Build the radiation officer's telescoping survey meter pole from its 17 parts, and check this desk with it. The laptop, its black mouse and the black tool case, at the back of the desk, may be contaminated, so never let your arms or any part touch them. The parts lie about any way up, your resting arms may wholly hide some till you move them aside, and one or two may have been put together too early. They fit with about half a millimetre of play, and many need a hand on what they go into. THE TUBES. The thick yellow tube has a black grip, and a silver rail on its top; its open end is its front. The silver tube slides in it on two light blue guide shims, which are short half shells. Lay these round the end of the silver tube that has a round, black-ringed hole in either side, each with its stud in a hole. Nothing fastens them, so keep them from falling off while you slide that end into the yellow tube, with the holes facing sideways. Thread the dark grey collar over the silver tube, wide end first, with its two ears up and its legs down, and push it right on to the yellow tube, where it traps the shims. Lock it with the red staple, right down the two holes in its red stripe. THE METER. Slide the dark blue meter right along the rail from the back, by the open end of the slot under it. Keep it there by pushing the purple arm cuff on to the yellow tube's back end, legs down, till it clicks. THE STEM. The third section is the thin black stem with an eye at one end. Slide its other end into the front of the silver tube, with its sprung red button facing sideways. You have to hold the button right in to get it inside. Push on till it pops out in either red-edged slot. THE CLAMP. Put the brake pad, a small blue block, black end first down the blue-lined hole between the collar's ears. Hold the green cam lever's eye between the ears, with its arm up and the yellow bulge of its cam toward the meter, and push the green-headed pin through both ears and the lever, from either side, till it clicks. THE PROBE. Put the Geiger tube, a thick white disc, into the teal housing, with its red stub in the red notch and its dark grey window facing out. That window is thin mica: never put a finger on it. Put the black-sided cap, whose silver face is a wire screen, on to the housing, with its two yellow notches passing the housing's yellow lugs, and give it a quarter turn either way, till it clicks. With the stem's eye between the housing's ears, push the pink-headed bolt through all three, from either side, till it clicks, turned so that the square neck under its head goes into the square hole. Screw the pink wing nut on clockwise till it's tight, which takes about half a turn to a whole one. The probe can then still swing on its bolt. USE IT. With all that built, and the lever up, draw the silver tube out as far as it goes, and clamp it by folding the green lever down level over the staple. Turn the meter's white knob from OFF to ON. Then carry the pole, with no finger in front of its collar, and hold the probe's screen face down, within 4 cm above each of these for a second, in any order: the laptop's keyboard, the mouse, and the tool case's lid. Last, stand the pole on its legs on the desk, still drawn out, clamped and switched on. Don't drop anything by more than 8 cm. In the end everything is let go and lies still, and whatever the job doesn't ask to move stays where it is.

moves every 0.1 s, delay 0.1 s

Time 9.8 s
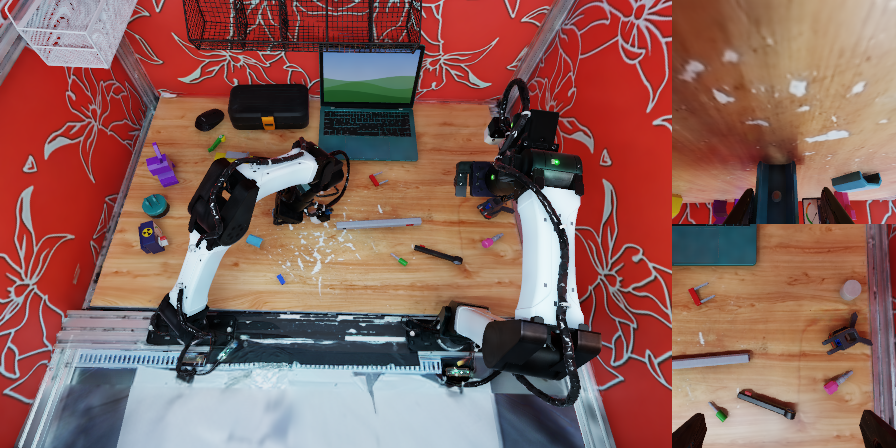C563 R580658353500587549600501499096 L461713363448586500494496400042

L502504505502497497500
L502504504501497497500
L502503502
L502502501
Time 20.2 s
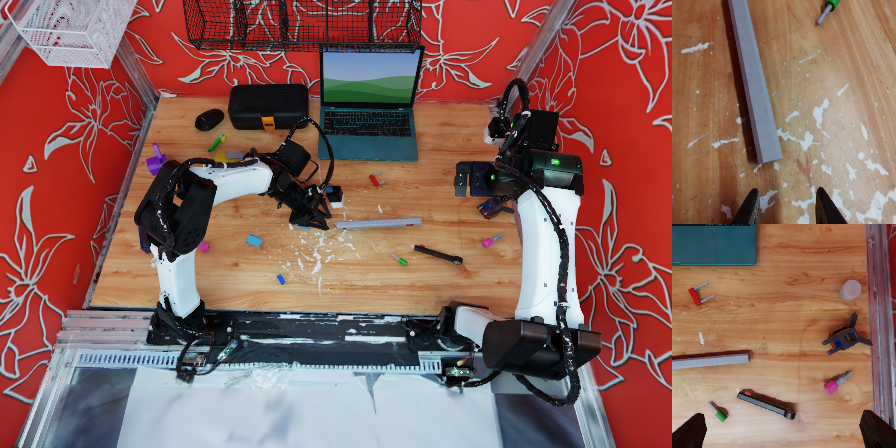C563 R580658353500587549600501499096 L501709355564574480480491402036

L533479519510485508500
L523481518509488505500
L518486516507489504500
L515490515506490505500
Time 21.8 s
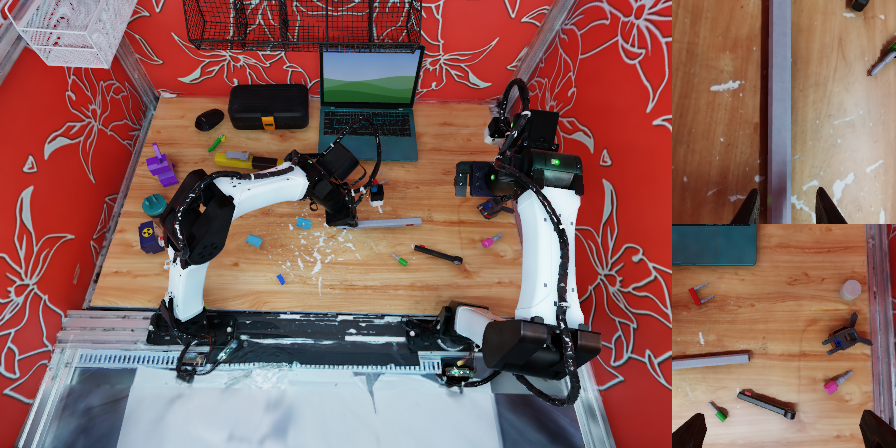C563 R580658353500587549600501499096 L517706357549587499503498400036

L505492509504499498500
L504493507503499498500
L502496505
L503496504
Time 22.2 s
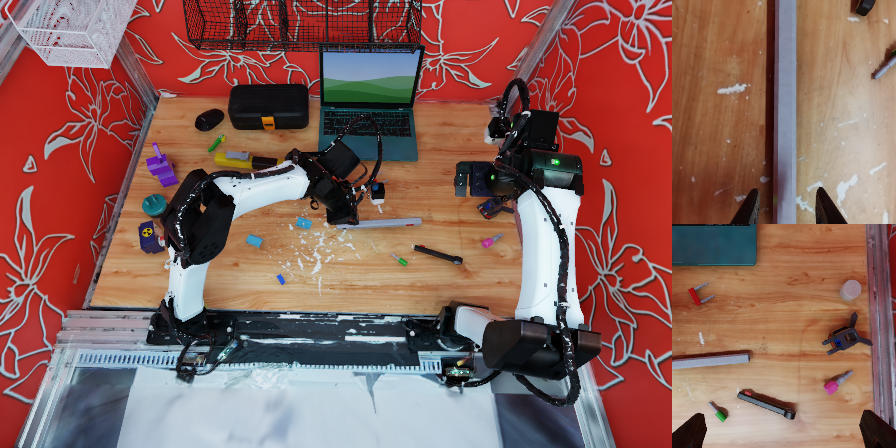C563 R580658353500587549600501499096 L517705358549587501503499400036

L503496504
L503497503
L501498502
hold
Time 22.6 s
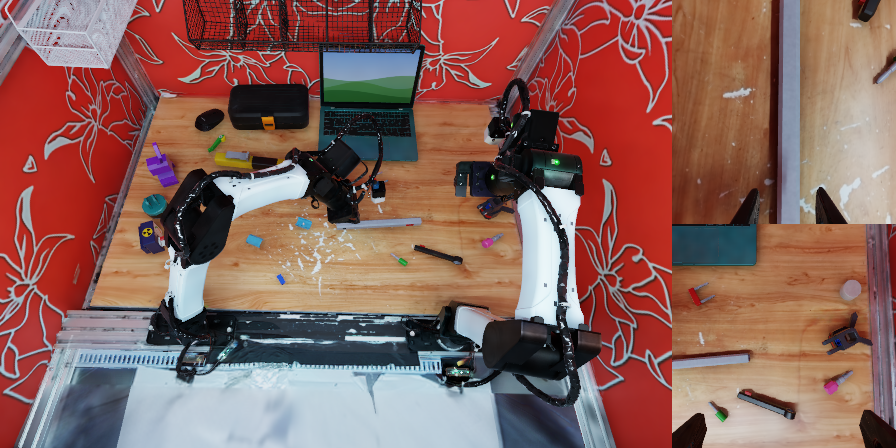C563 R580658353500587549600501499096 L518704359550586502503500400036

hold
hold
L504509499
L507516499
L508522499
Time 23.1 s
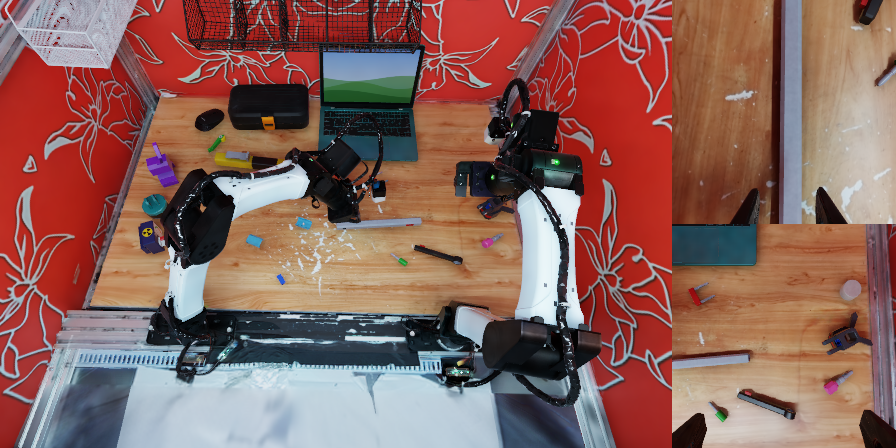C563 R580658353500587549600501499096 L519704359551586503504501400036

L507524497
L505522496
L503520496
L501520496
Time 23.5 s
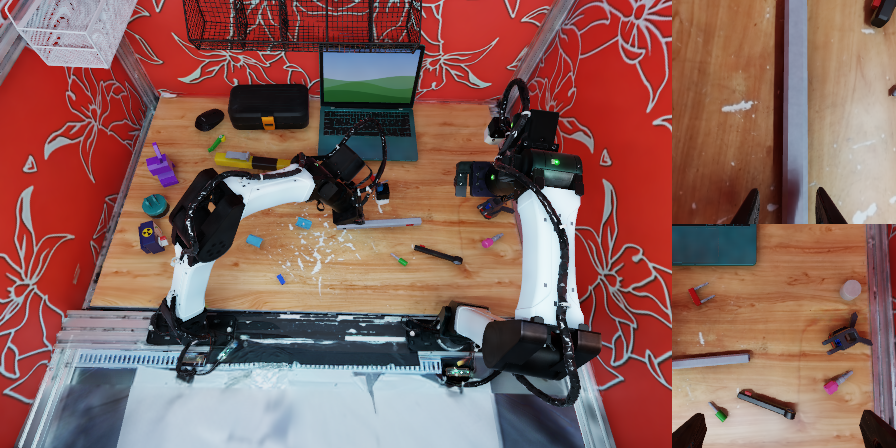C563 R580658353500587549600501499096 L522708360552585503504502400036

L500519495
L499519494
L499519494
L499520494
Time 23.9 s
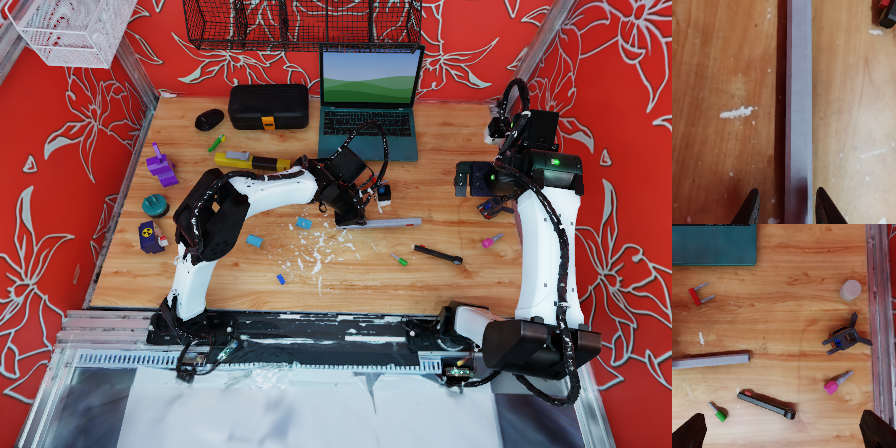C563 R580658353500587549600501499096 L523711360553585504504502400036

L498520494498501502500
L497518493498501503500
L496515493498501503500
L496513493498501502500
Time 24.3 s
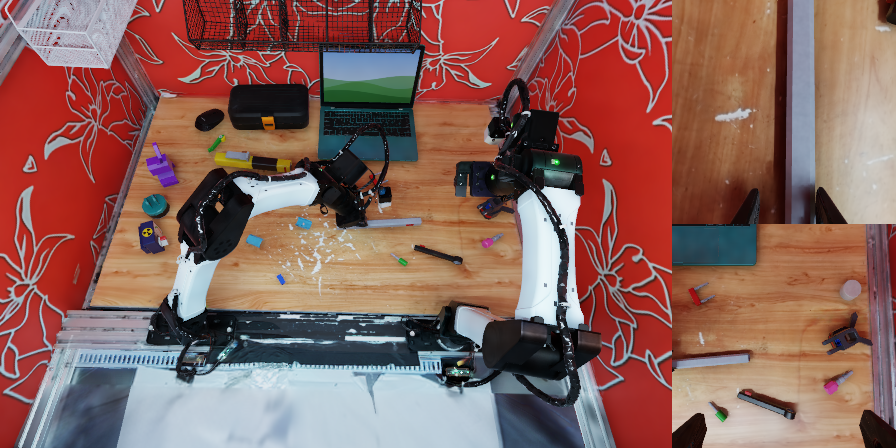C563 R580658353500587549600501499096 L524713361553585504504502400036

L496512493
L496512493498501502500
L497510494
L499506496
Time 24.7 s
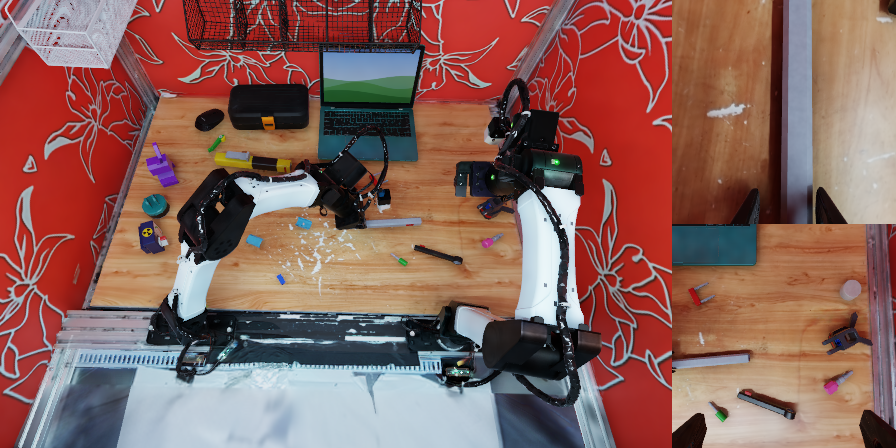C563 R580658353500587549600501499096 L523715360552586503504501400036

L499503498
hold
hold
hold
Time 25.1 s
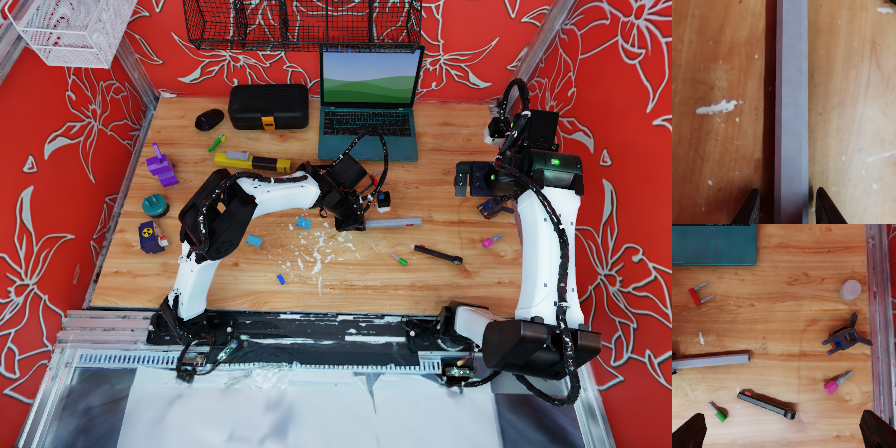C563 R580658353500587549600501499096 L523716359551586502503501400036

hold
L500500500500500500477
L500500500500500500477
L500500500500500500488
L500500500500500500495
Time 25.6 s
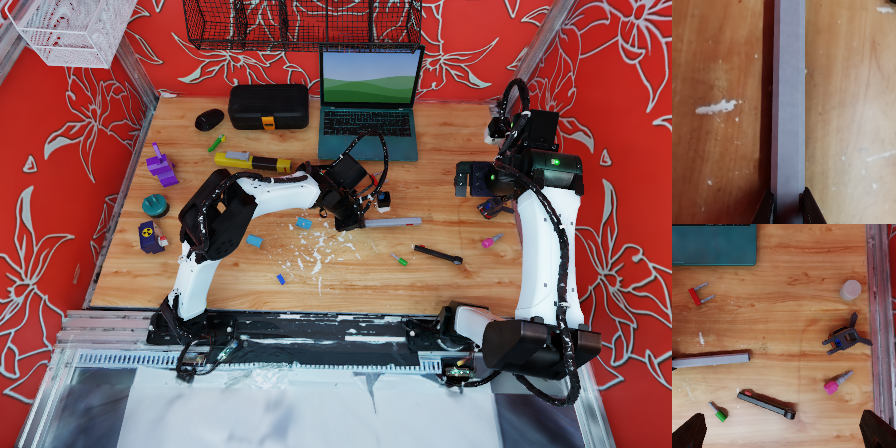C563 R580658353500587549600501499096 L523716359551586502503501400019

L500500500500500500495
L500500500500500500495
L500500500500500500505
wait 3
L499485500
L499470500502501499500
L496465500507504494500
L494460501513507489500
R486505500496495504460 L493461502517509485500
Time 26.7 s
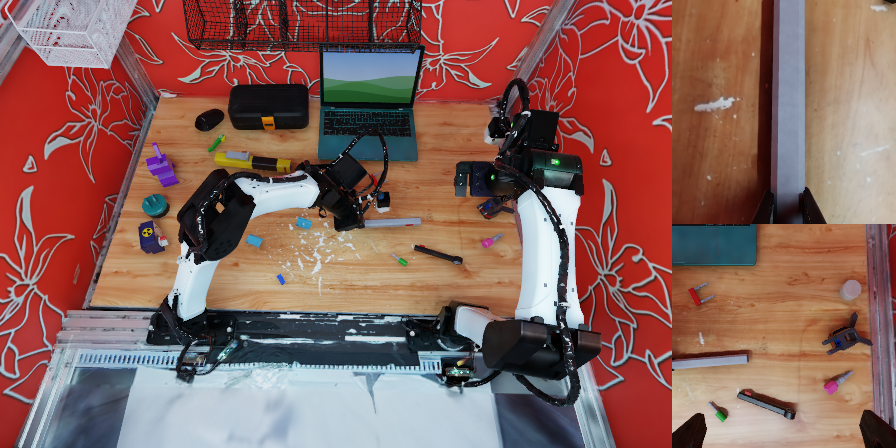C563 R580658353500587549600501499096 L521715358551586502502501400019

R471511499493489507460 L497462506519511482500
R470512499492489508460 L503466512517509482500
R463514498490487510479 L503467514518509482500
R460514497489486512488 L504466513519510480500
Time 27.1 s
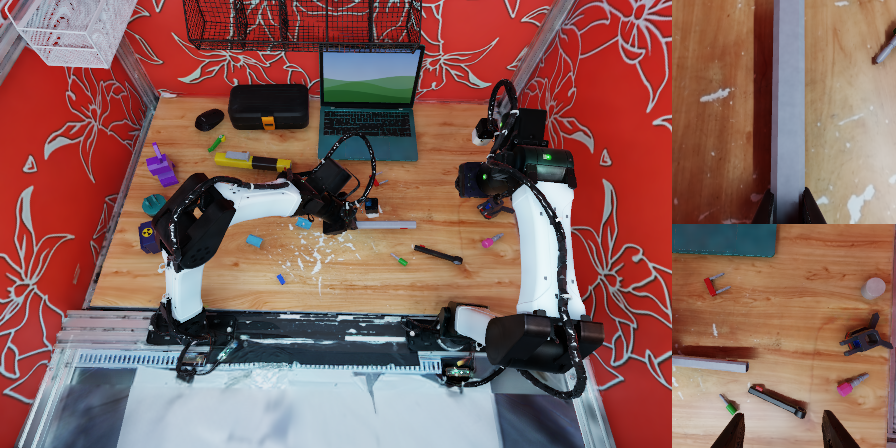C563 R574661353492589544600506506042 L517712356559581506494512401019

R463511497490487511500 L504466510518509482500
R461511496490487511500 L504463511519509481500
R458510496490486512500 L505461511520510480500
R463507496491488511500 L504462510518509481500
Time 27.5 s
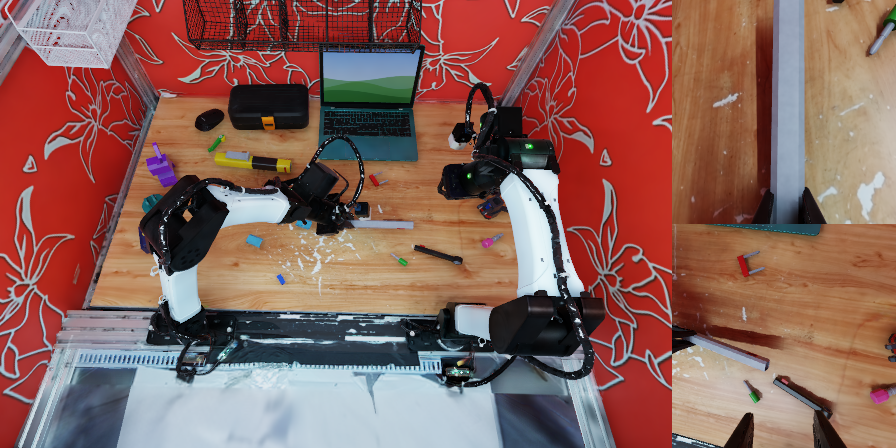C563 R563666353479592533597516518036 L516711357568573510488524404019

R461509497490487512500 L503462510519509481500
R459510496489486513500 L503461510521510480500
R463507496491487511500 L503463509519509482500
R460508495490486512500 L502462509519510481500
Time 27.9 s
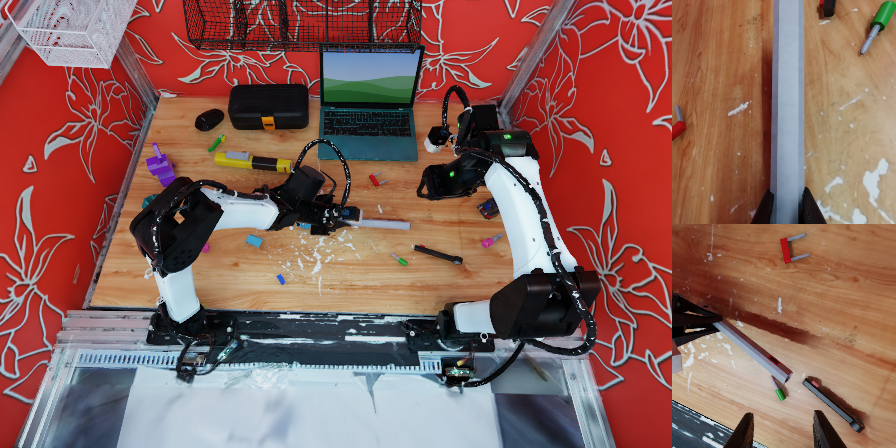C563 R552670354466592521592527528036 L514709358577563512485536408019

R458508495490485513500 L502460509521511480500
R463506496491486511500 L501462507519509482500
R460508495490485512500 L500462506520510481500
R460506495490485512500 L501461506520510481500
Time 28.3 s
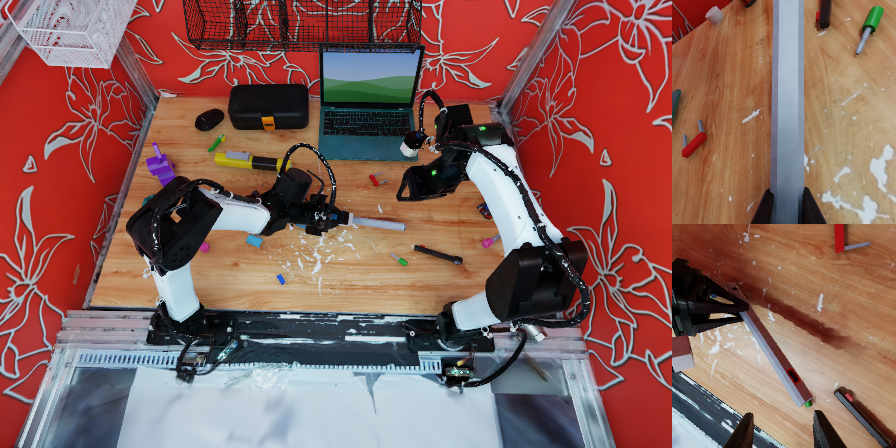C563 R542675354456590508585538536036 L512707359584552513483548414019

R462505495491486512500 L501463506519510482500
R468507495492489510500 L501467506517509484500
R474507494494492508500 L501471504515508487500
R477506495496494507500 L500478503513506489500
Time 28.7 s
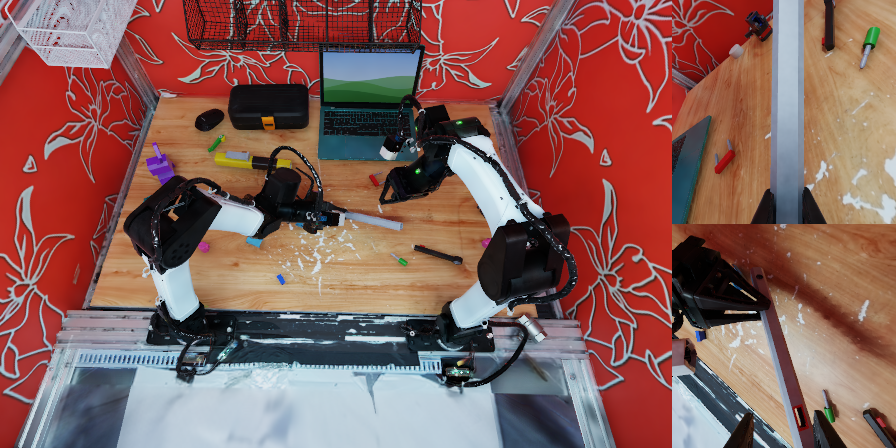C563 R532678353449586496577548542036 L512701360591539512485561422019

R480507495497495506500 L499483502510505491500
R483509495496496505500 L499486502508504492500
R486510494494497504500 L499486503507504493500
R487510494494497504500 L499486503507503494500
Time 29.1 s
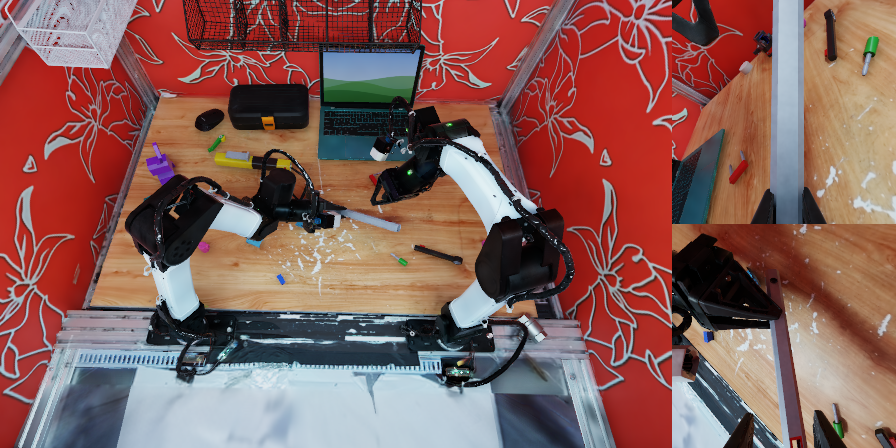C563 R528679354446584494574550546036 L512698360594532511486567427019

R488510494494497504500 L499487503507503494500
R488510493494498504500 L498489502506503495500
R489509493494498503500 L498490503505503495500
R491507493494498503500 L498490503505502496500
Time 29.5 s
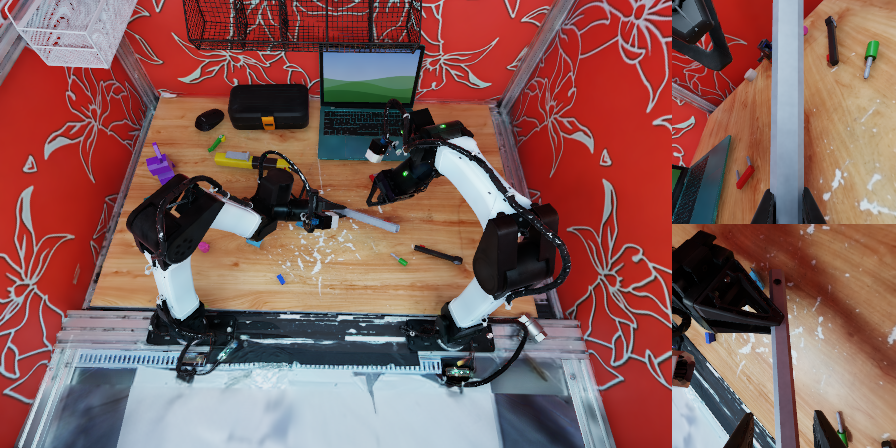C563 R526681354445583492572552547036 L512697360595529510486570430019

R493505493494499502500 L499491503504501496500
R494504493494499502500 L500491502504501497500
R495504493495499502500 L499492502503501497500
R495504493495499502500 L499493502502501498500
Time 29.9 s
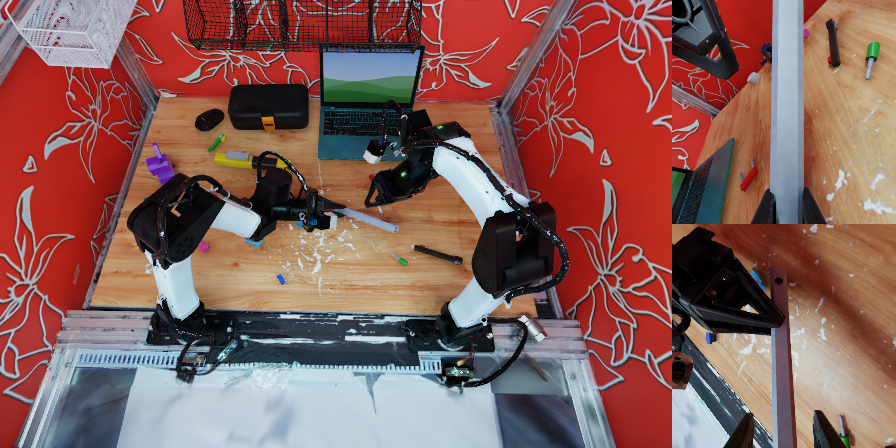C563 R525682354445583492571552547036 L511696360596527510487571431019

R496504494495499502500 L499495502
R497503495496500501500 L500496501
R499502496 L501497501
R500500497 L501497501
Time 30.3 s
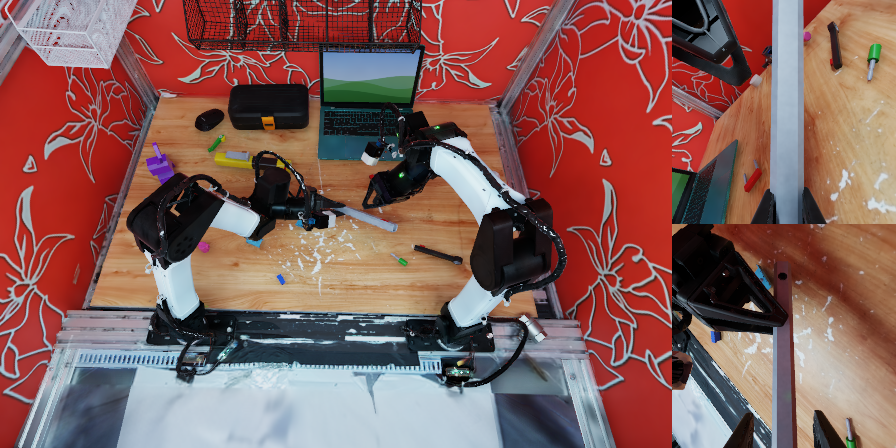C563 R523683353443581489570555545036 L511695360596525509487572432019

L501497501
L501497501
L501497501
L501497501
L501497501
L501497501
L501498501
L501498501
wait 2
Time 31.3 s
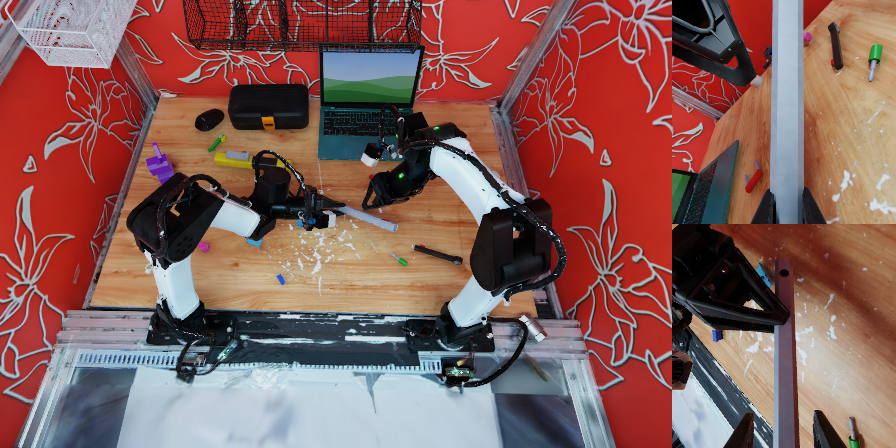C563 R523683353443581488570556545036 L511695360596525509488572432019

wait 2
R498503498
R495507496499501500500
R491511496
R489511499
R490509503503501501500
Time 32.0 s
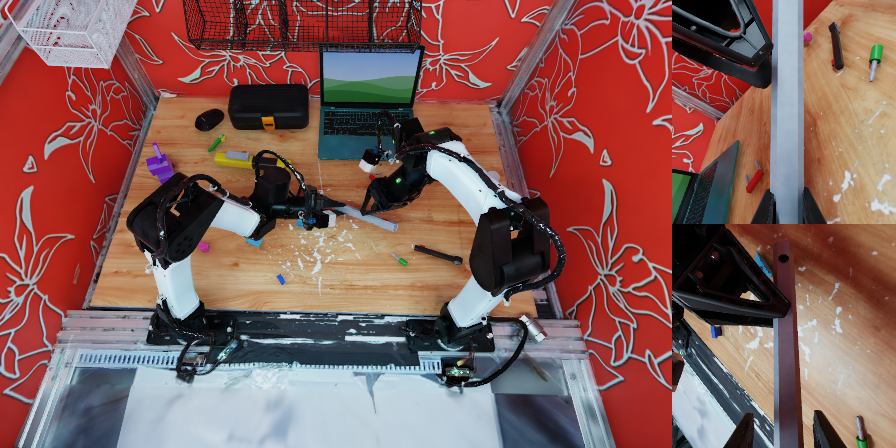C563 R522686350444581485571557542036 L511695360596525509488572432019

R493505505504501501500
R494504506504501501500
R494503505503500501500
R494505504503500501500
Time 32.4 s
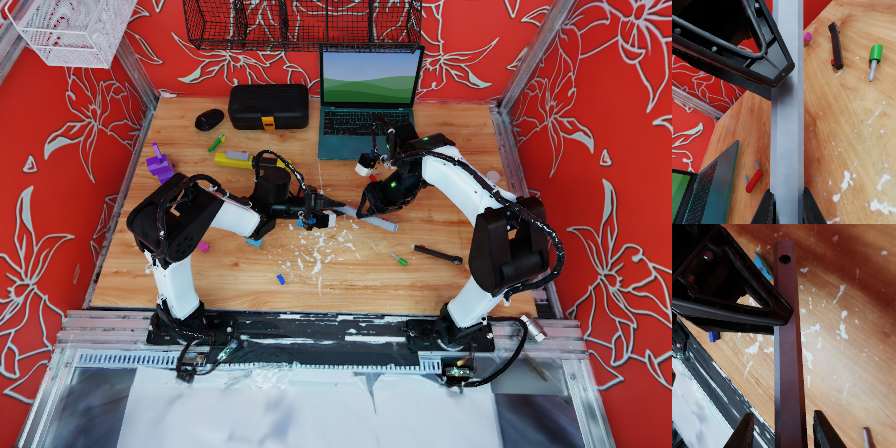C563 R520689349443581485571557542036 L511695360596525509487572432019

R493506503
R493508503
R494505504
R496502505
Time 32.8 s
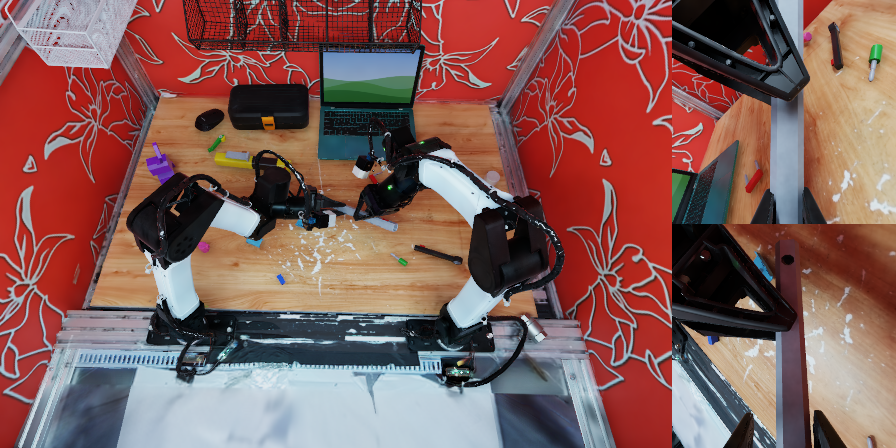C563 R518690349443581485570557543036 L511695360596525509487572432019

R498501505
R499501504
R499502504
R499501504
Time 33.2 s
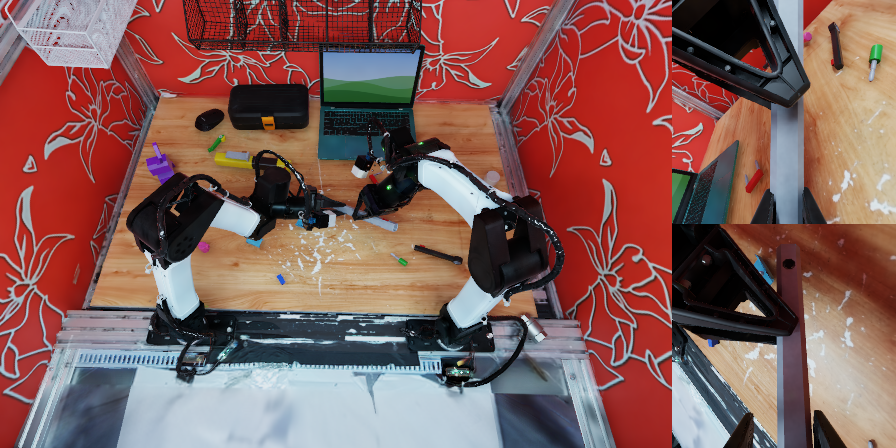C563 R518691350443581486570557543036 L511695360596525509487572432019

R499502503
R500502502
R500502501
hold
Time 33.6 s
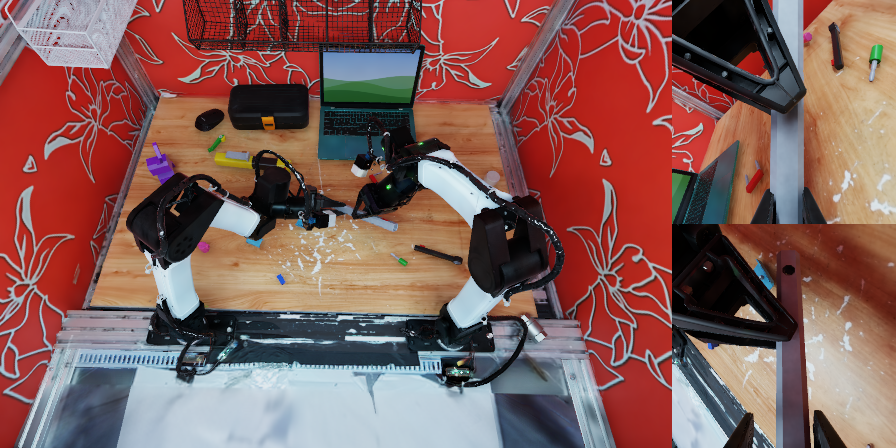C563 R517691350442581487570557544036 L511695360596525509488572432019

hold
R500501500500500499478
R500501500500500499478
R499500499499500500488
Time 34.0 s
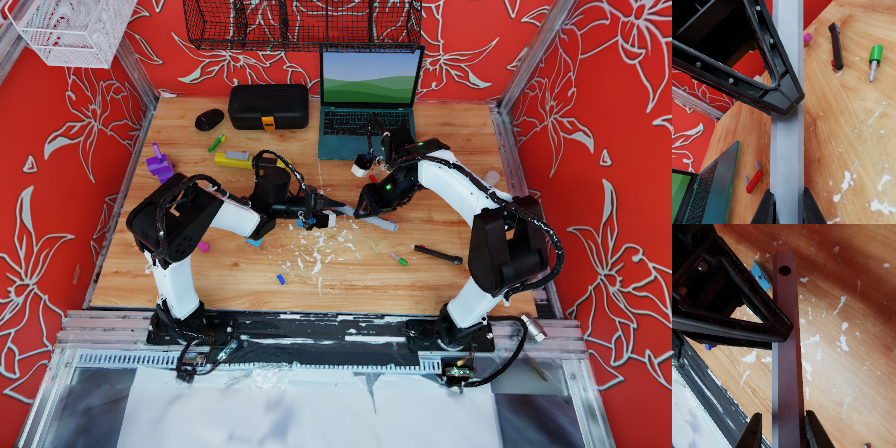C563 R518691351444582488571555544022 L511695360596525509487572432019

R497499498499500502495
R497499498499500502495
R497499498499500502495
R498499498499499502505
R498499499
R498499499
R498498499
R498499498
R498499499
R498498499
R498498499
R498498499
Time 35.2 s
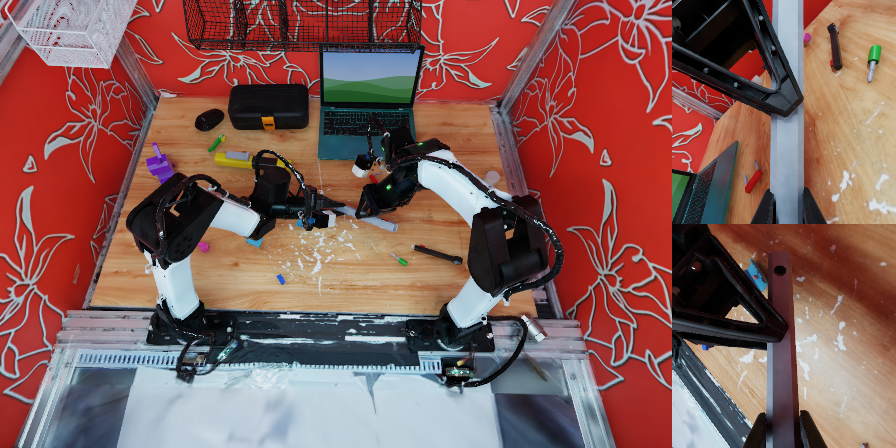C563 R518692351444582488571555544019 L511695360596525509487572432019

R498498499
R498498499
R498498499
R498498499
R498498499 L500499501501500499523
R498498499 L500499501501499499523
L500500500500500500514
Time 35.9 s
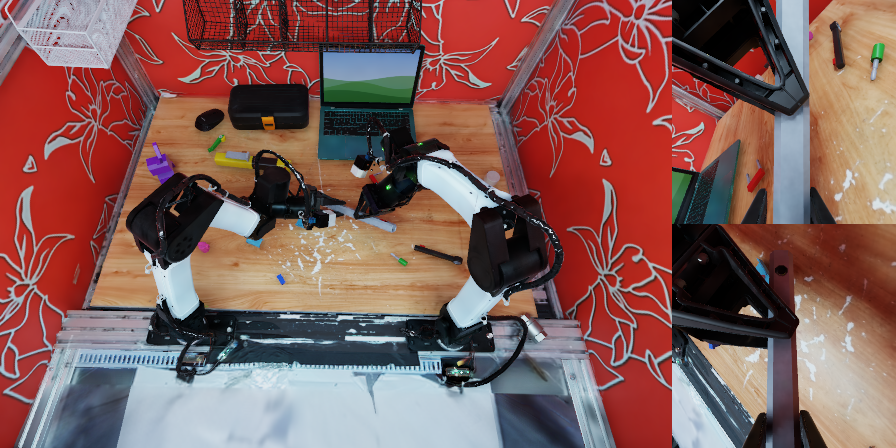C563 R516691350441579486568559543019 L511694361596525510488573433033

R507503505502502495500 L500503497
R509504506503502494500 L499504497
R509504506503502495500 L499504497
R508503506503502495500 L487501495497501501500
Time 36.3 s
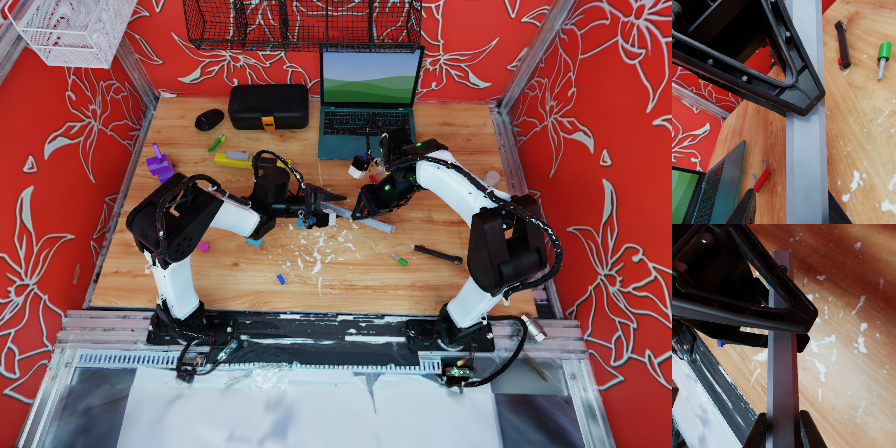C563 R516690349440579485567560543019 L511694362596524511489574434040

R505502504502501496500 L475498494497501501500
R503501503502501498500 L465495491
R502500502 L460494489
R498502503508497500500 L460502484498501508500
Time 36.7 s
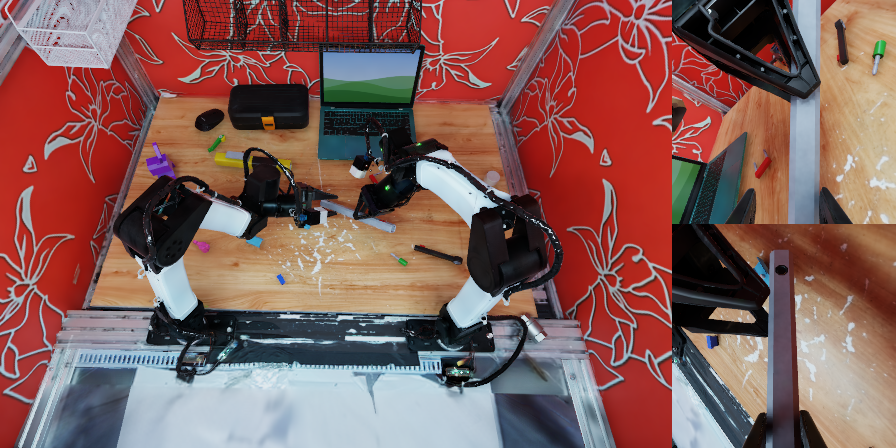C563 R517691350443581487570556544019 L504692362596524513491573432040

R494505502515493501500 L460512477495500514500
R491507503521489503500 L458521473492499520500
R489506503525486504500 L455529471490497523500
R487504507528484505500 L453536472488495526500
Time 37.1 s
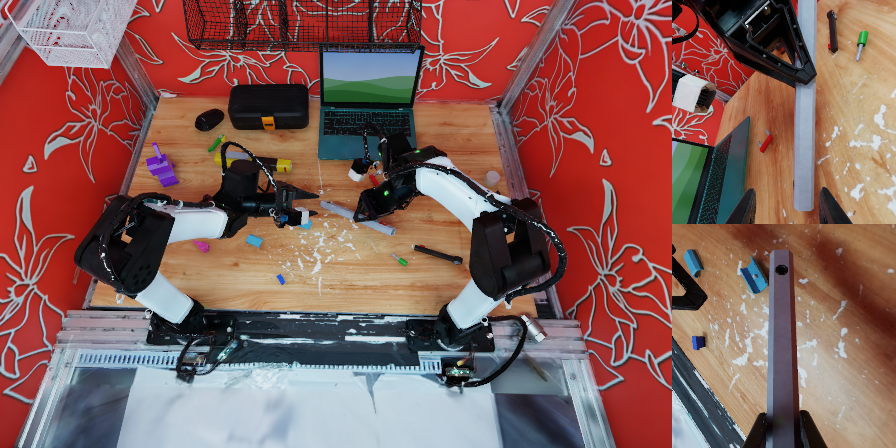C563 R517694350445583492568551552019 L493689359593533516486573433040

R486503509530484505500 L451540470486494527500
R486503510530484505500 L450540470486494527500
R485502510531484505500 L449539469486493527500
R485501511531484505500 L449537469487494527500
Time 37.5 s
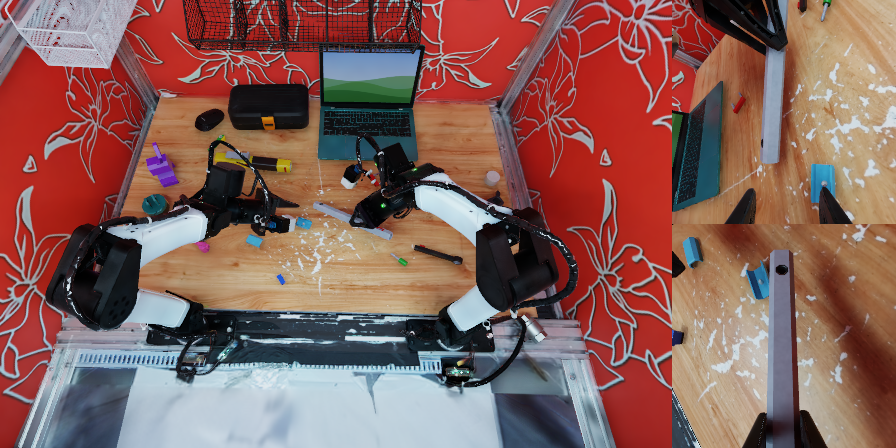C563 R515698351444583503559538572019 L479694355582553521476564427040

R485500512532484505500 L449535468487494527500
R487497511525488505500 L463530473489496520500
R487496511524489505500 L466527474489497519500
R487496511523489505500 L468524476490497517500
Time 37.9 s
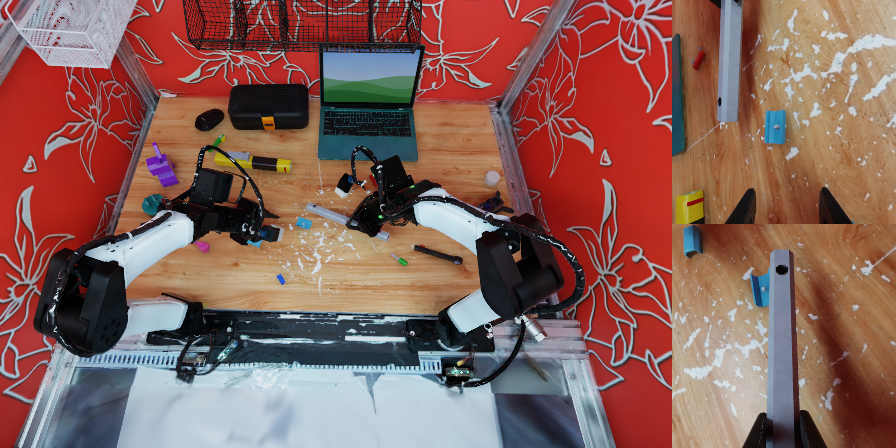C563 R512702353442580513548521585019 L466700350567571522469554422040

R488497508522489505500 L467522477490497517500
R490495507517492505500 L475517481492498513500
R491496506514494504500 L479515482493499511500
R492498506511495504500 L481513484494499510500
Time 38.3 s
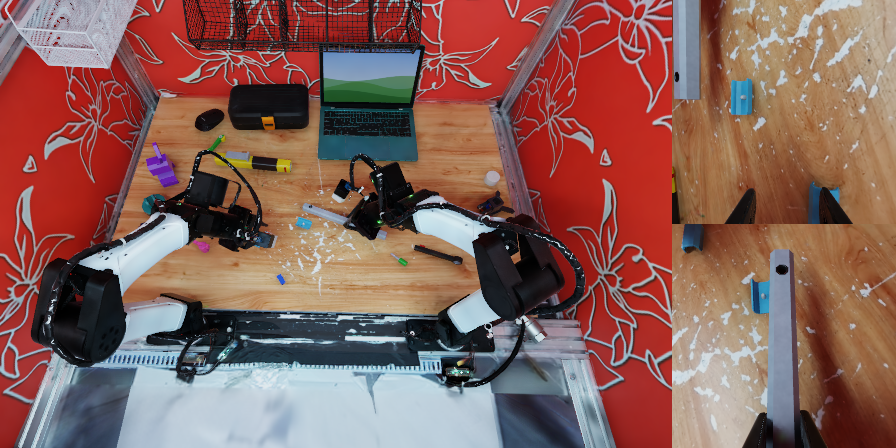C563 R511704355440577519541510590019 L458704347556580521466546418040

R493501504510496504500 L481512485494499509500
R494503502508497503500 L483511485494499508500
R494505502506497503500 L484511486494499507500
R494505502506497502500 L486510486495499507500
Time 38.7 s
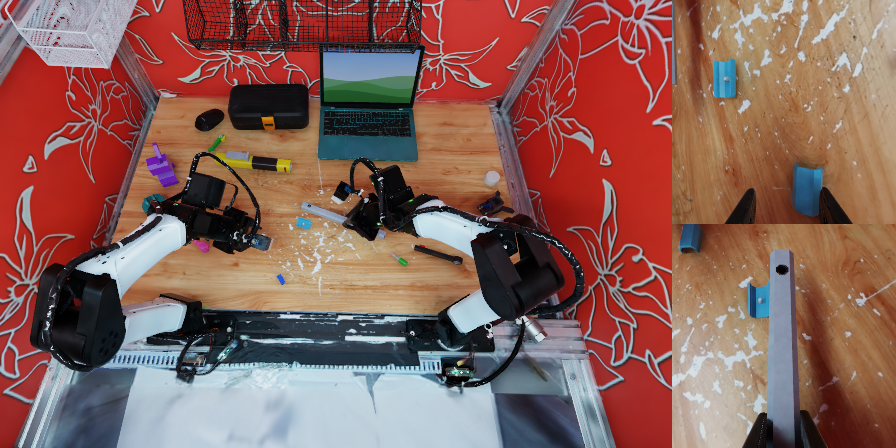C563 R510705356438575522540505592019 L454705346550584521465542416040

R494506502505497502500 L486510486495500506500
R495508500505497502500 L487510486495500506500
R495506500504497502500 L489511486494500505500
R495503500504497502500 L492510487494501504500
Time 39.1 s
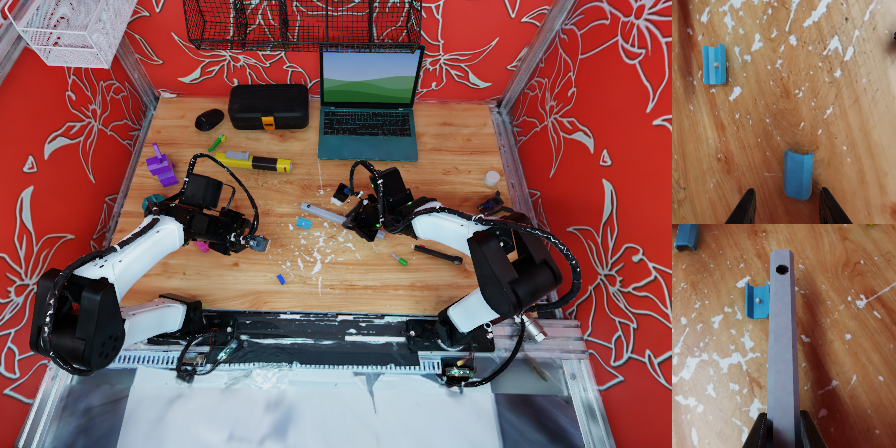C563 R510706356438575523539504592019 L451706345545586522465540416040

R495501501504497502500 L494509488495501503500
R495500500503497502500 L495508489495501502500
R496501499503498502500 L496508489495501502500
R496501499503498502500 L496508489495501501500
